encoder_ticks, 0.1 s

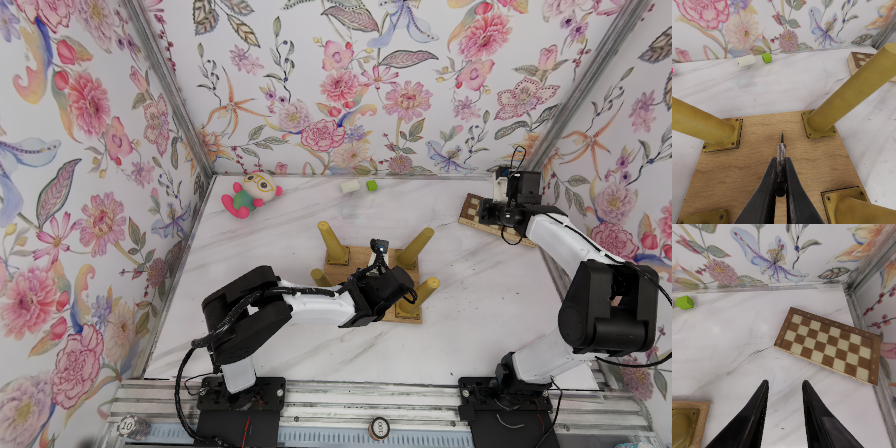R joints -5 91 64 -20 1 0, 434 -339 159, 69 -6 -72, -9 -100 0, 36. L joints -64 101 53 4 -43 -33, 284 -25 107, 84 -18 -51, -21 -98 0, 9. Camera -148 75 858, 61 1 -79, 0 -100 -1
1995,3085,2780,1822,2055,2045,36,1317,3192,2655,2092,1558,1669,9

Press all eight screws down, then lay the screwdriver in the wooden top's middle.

1995,3085,2780,1822,2055,2045,35,1317,3195,2653,2095,1529,1666,0
